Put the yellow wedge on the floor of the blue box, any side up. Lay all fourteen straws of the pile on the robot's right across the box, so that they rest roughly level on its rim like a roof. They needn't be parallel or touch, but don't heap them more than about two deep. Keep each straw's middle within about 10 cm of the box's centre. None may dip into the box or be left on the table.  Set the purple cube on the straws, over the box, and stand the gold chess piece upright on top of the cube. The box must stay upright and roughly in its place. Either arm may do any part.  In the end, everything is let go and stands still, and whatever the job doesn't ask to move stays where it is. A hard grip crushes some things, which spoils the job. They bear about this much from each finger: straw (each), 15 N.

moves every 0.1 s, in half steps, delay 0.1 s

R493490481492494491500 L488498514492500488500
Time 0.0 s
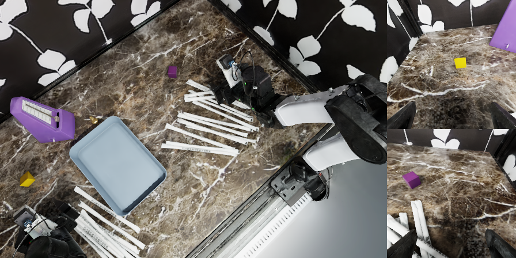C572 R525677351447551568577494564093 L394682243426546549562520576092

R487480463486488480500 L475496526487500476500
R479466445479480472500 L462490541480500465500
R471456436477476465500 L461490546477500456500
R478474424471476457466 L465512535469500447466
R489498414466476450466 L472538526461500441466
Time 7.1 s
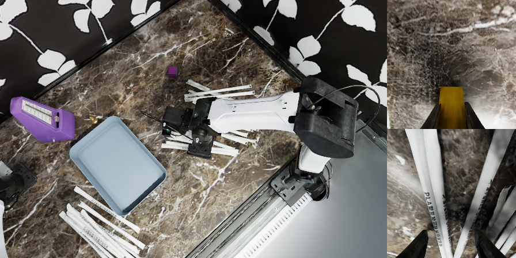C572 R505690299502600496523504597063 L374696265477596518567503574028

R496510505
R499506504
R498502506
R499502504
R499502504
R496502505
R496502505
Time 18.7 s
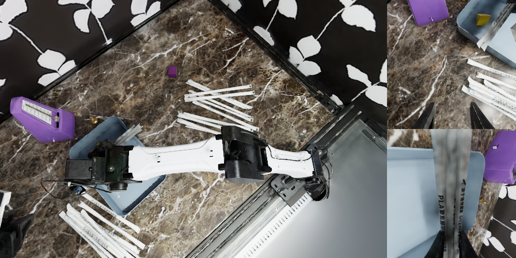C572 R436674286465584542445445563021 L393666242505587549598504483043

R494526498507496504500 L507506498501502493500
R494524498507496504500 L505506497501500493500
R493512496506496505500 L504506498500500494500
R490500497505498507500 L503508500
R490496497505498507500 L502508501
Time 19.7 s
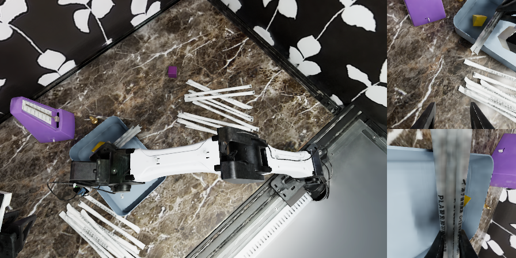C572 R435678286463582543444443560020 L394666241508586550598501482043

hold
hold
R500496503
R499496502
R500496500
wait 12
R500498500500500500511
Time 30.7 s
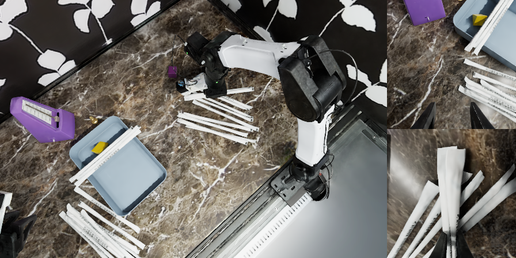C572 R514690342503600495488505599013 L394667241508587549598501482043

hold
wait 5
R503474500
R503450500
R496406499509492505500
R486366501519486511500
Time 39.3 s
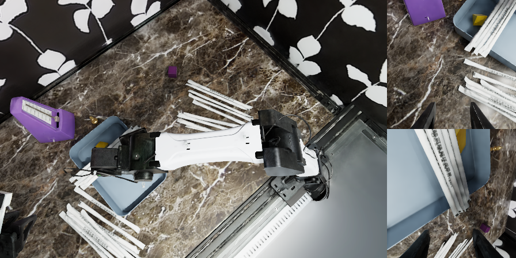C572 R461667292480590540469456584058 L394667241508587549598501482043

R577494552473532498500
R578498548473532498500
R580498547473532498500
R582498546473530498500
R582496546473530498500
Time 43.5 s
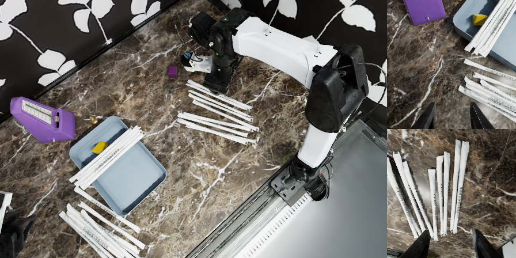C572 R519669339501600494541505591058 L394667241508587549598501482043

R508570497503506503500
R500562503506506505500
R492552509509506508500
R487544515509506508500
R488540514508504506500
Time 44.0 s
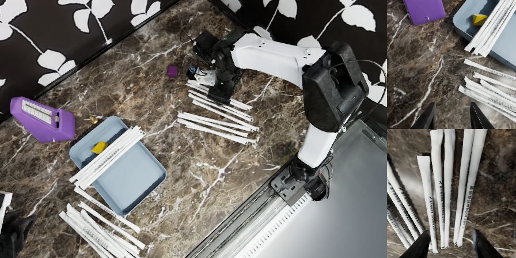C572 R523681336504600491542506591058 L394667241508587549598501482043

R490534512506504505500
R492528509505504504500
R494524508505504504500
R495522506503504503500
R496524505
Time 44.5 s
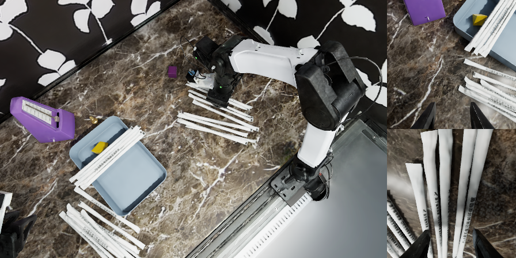C572 R522687337502600494542505591058 L394667241508587549598501482043

R498524506
R497524503
R499518502
R497512503
R497508503
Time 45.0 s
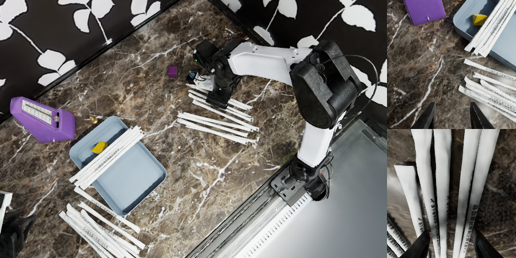C572 R522690337502600494542505591058 L394667241508587549598501482043

R499506502
R499506502
R500506500
R500506500
hold
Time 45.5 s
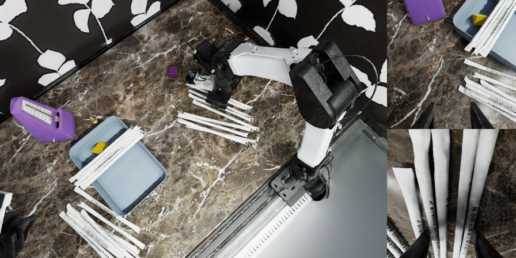C572 R522691337501600494543505590058 L394667241508587549598501482043

hold
hold
hold
R500500500500500500467
R500500500500500500467
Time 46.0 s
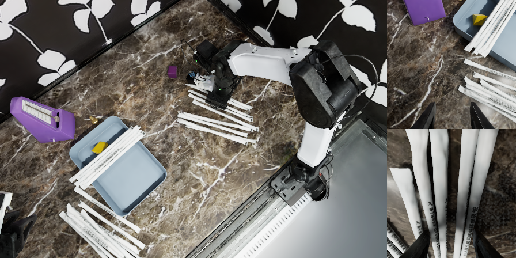C572 R522691337501600494544505590051 L394667241508587549598501482043

R500500500500500500482
hold
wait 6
R500476500
R500452500500498500500
R498408499507484501500
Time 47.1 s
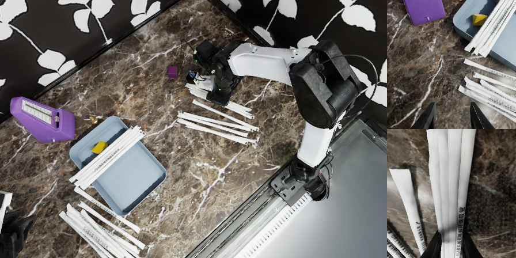C572 R522691337501600495544505590027 L394667241508587549598501482043

R493366502515472505500
R468358486523458507500
R448372466526450506500
R435420444523452501500
R434456439520458498500
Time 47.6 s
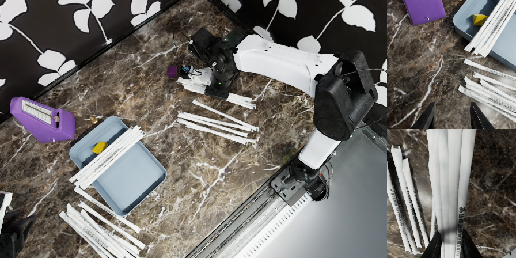C572 R516673334498600502528499596027 L394667241508587549598501482043

R436472448518466500500
R452472473517478501500
R447472476517480504500
R435474474520480507500
R422478462520474507500
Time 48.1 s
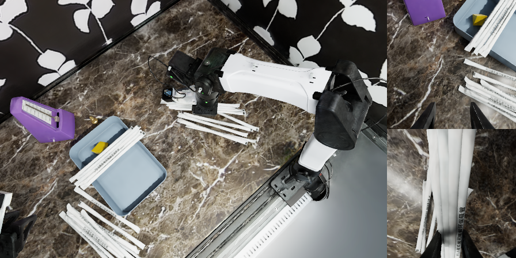C572 R505671323499600507508493599027 L394667241508587549598501482043

R434482473516480506500
R433482477518482507500
R430480474519482508500
R419478465521478510500
R431478470516482509500
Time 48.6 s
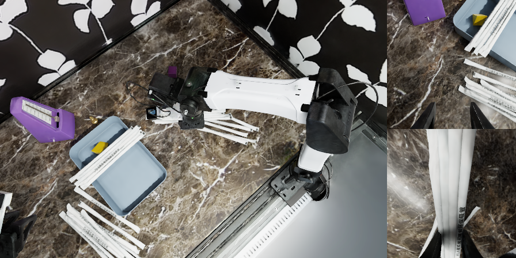C572 R495671315497599513494487599027 L394667241508587549598501482043

R432478471516482509500
R430478472519480508500
R417478461521476510500
R432480466516480509500
R432480469516480509500
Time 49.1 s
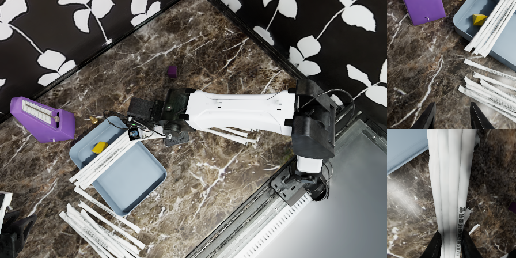C572 R481671304493598519479480596027 L394667241508587549598501482043

R431478470518478507500
R417476461519474508500
R436478464516478506500
R440480462516476506500
R438480465517476504500
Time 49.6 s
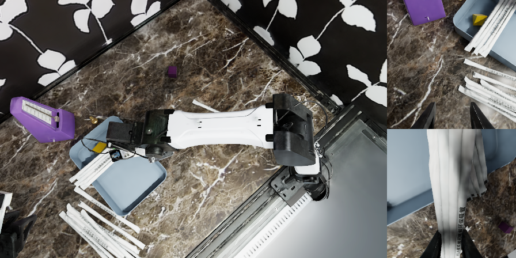C572 R469671295488597523467474591027 L394667241508587549598501482043

R423478458520472507500
R439480464516478506500
R443482462516476506500
R437478462517476504500
R426478458519474506500
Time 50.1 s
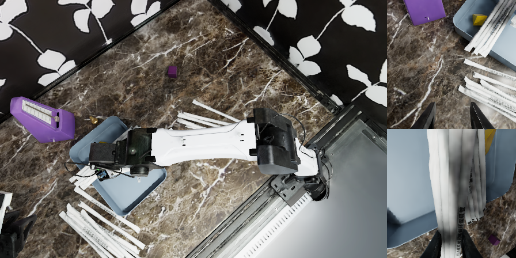C572 R458671287483595527455468584027 L394667241508587549598501482043

R442480461516478506500
R459492468516478503500
R467496477516480503500
R460494482515480505500
R458494478513480506500
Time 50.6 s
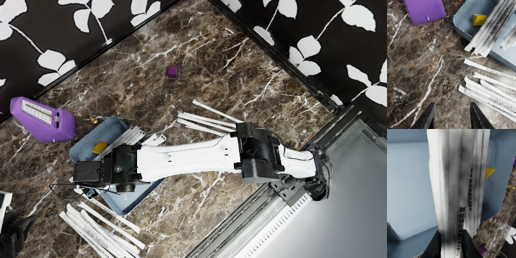C572 R450673280479593530445463575027 L394667241508587549598501482043

R463488482512484508500
R472488487511488509500
R477490493511490509500
R480496496508492509500
R485502495509492508500
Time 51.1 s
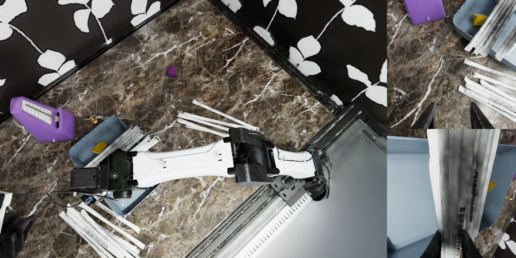C572 R446675278476592531440461570027 L394667241508587549598501482043

R488504495508494506500
R485498495509494508500
R481488494508494509500
R484484494506494508500
R487482494506496508500
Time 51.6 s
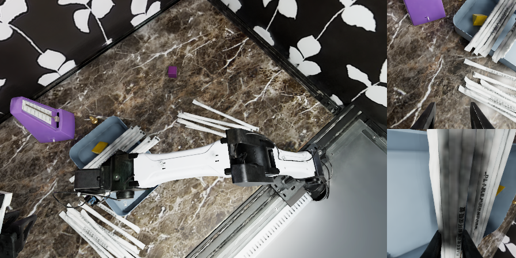C572 R446679278476592531439461569027 L394667241508587549598501482043

R488484492506496508500
R490484494505496507500
R490482494505496507500
R490480494505498507500
R493482496503498505500
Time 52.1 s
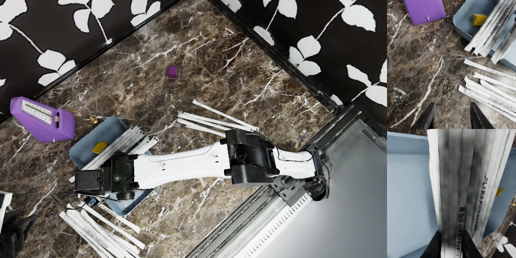C572 R446679277475591532438459567027 L394667241508587549598501482043

R494484500
R496484502
R497486503
R497486503
R497486500
R499488502
R497488503
R499488502
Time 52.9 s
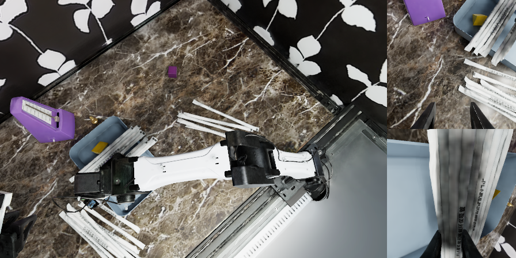C572 R445678277474591533438458566027 L394667241508587549598501482043

R499492502
R499496502
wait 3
R497502497
R494504495
R494506495
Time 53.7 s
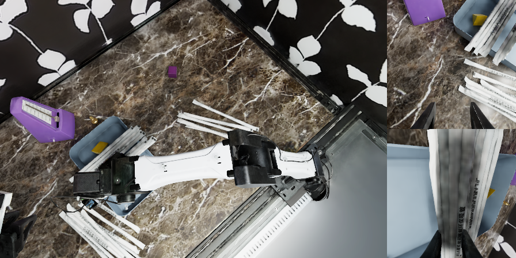C572 R445676277472590533439457566027 L394667241508587549598501482043

R498512496
R504518498
R507522498501500493500
R507522498501500493500
R505522497501500493500
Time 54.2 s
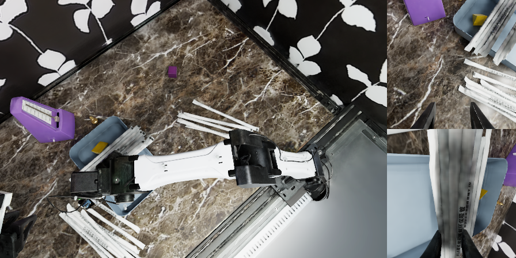C572 R443674277470590533440455566027 L394667241508587549598501482043

R505522497
R504522498
R504524498
R503522497
R503516497
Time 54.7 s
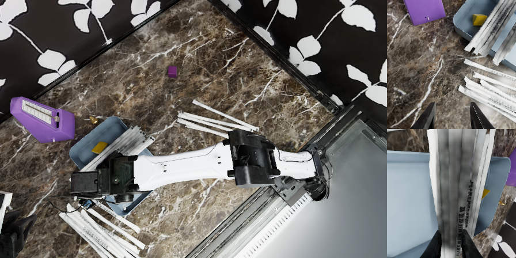C572 R444675277472590533439457566027 L394667241508587549598501482043

R501506498
hold
R498496499
R498496499
R498496499
R498496499
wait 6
R500498500500500503512
R499496502500500503512
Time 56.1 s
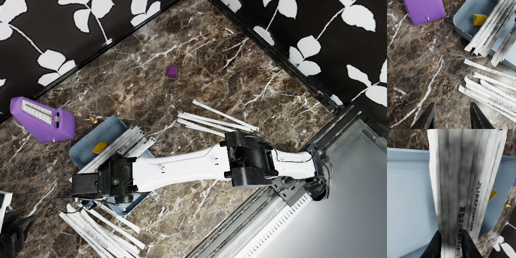C572 R444677276473590533438457566029 L394667241508587549598501482043

R500498500499500502507
hold
R503500500
hold
R509482492
R517464486
R529438488494514498500
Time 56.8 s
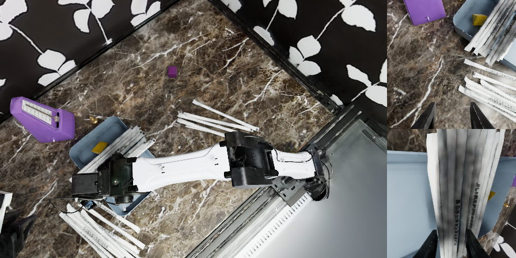C572 R444677276473590533439457566038 L394667241508587549598501482043

R539412491487526497500
R556418511481536497500
R577442526478542495500
R583476529481536492500
R587494537481536489500
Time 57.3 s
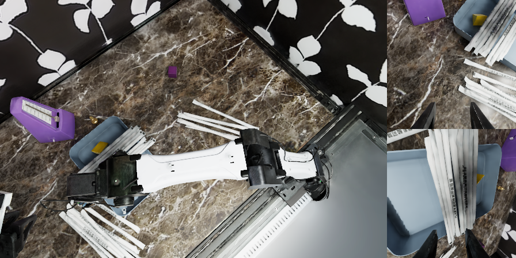C572 R451665276477592531450462577038 L394667241508587549598501482043

R584502540480536493500
R580502539481534494500
R578496538479534497500
R571490537479534500500
R566492533480532502500
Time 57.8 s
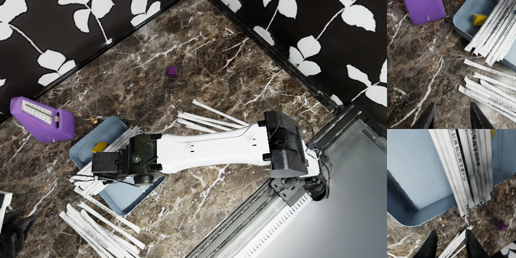C572 R468667284490596526465472590038 L394667241508587549598501482043

R568494534480534502483
R571496534479534500483
R568498531479532500491
R571498534479534500500
R573498531479534500500
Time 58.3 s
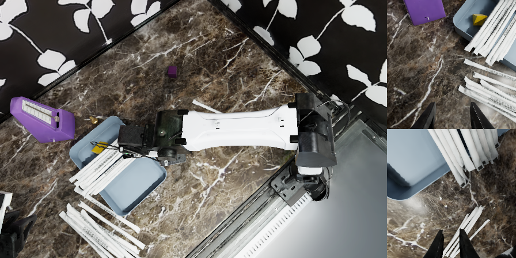C572 R483667293495598518485482597022 L394667241508587549598501482043

R570500528480532499500
R570498528480532499500
R575500529479532497500
R572500527479530497500
R566500525481528497500
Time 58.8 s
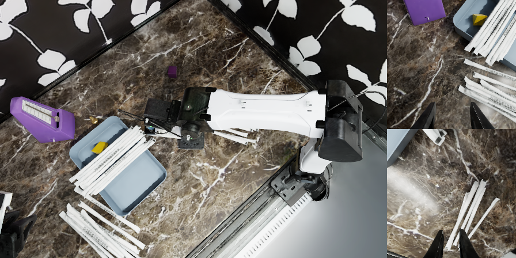C572 R496667300498599510505490599022 L394667241508587549598501482043

R557498517481524497500
R552500510483518496500
R544500506485516495500
R536500501487512497500
R531500500488510495500
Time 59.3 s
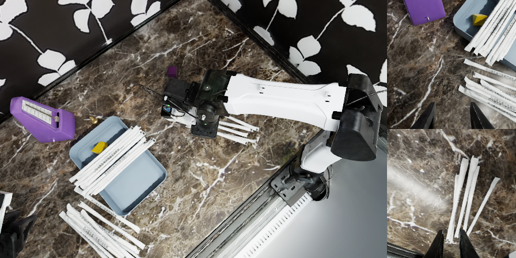C572 R507667307500600503521497598022 L394667241508587549598501482043

R528498501488508495500
R528498501488508495500
R531498500488508495500
R533498499490508497500
R530498499490506497500
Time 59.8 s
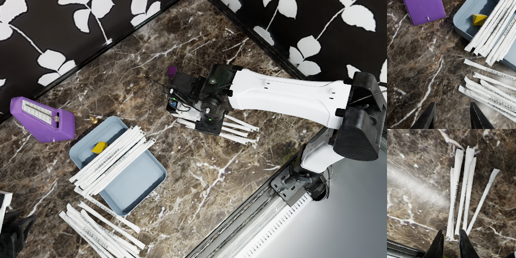C572 R510668308500600500526500597022 L394667241508587549598501482043

R522498495490504497500
R515498495491502498500
R512498492493500496500
R514498493493500496500
R514498493493500496500
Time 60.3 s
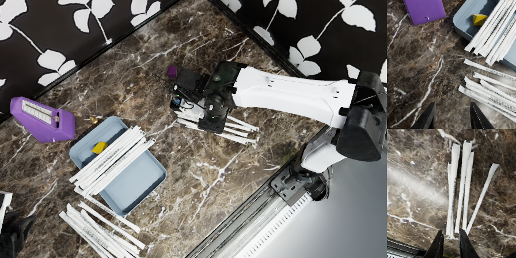C572 R512668309500600498528501596022 L394667241508587549598501482043

R514498493493500496500
R511498493494500498500
R507498495
R504498495
hold
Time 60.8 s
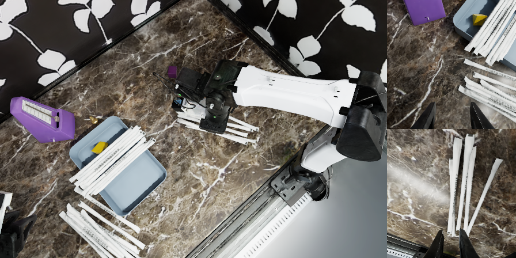C572 R514668309501600496529504596022 L394667241508587549598501482043

hold
hold
hold
R504520501
R510538501
R513564500500502500500
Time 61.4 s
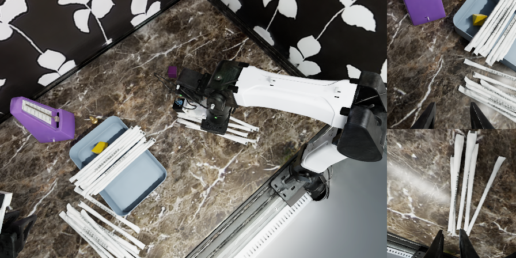C572 R515669308503600495529504596022 L394667241508587549598501482043

R506572505
R496566507505502507500
R485556511505502510500
R480548512505500510500
R480544512503500508500
